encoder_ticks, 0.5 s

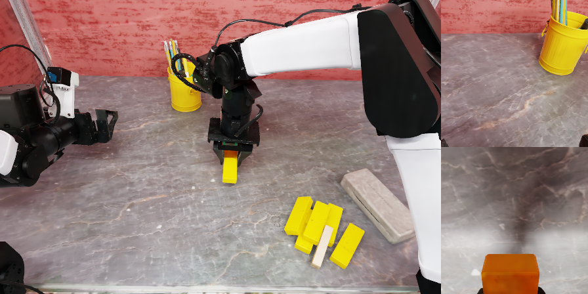R joints 42 126 100 -63 -1 45, 316 -17 52, 2 3 -100, -4 -100 -3, 29. L joints 5 87 19 50 18 -2, 380 285 117, 93 -22 -30, -20 -97 11, 90. Camera -123 14 495, 73 -1 -68, 0 -100 2
2527,3479,3189,1335,2035,2557,29,2105,3042,2270,2621,2247,2030,90

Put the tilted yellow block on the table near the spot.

2536,3546,3253,1318,2035,2547,19,2105,3042,2270,2621,2247,2030,90
